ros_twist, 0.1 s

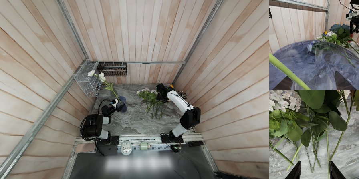R 335 -237 173, 23 -15 -96, -50 -87 2, 47. L 319 184 168, 66 -75 -1, -75 -66 2, 70. Camera -110 63 897, 64 -2 -77, -3 -100 1

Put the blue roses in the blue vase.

right_twist: {linear: {x: 0.024, y: -0.018, z: -0.121}, angular: {x: -0.01, y: -0.01, z: -0.08}}
right_gripper: {position: 0.049}
left_twist: {linear: {x: 0.000, y: 0.000, z: 0.000}, angular: {x: 0.00, y: 0.00, z: 0.00}}
left_gripper: {position: 0.029}
